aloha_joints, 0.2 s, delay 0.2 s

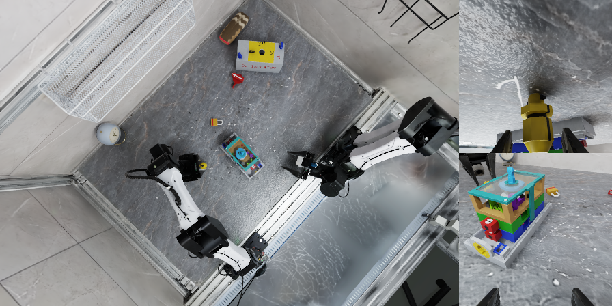R joints 90 74 7 24 61 39, 145 -90 72, 87 37 -32, 39 -92 0, 60. L joints -10 134 110 -79 25 -59, 384 164 48, -28 -38 -88, 79 -61 1, 42. Camera 289 91 928, 5 -5 -100, -73 -68 0
[-0.172, 2.335, 1.918, -1.380, 0.430, -1.034, 0.44, 1.578, 1.284, 0.123, 0.421, 1.061, 0.674, 0.63]

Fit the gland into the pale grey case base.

[-0.180, 2.345, 1.892, -1.352, 0.438, -1.036, 0.43, 1.578, 1.284, 0.123, 0.421, 1.061, 0.674, 0.62]
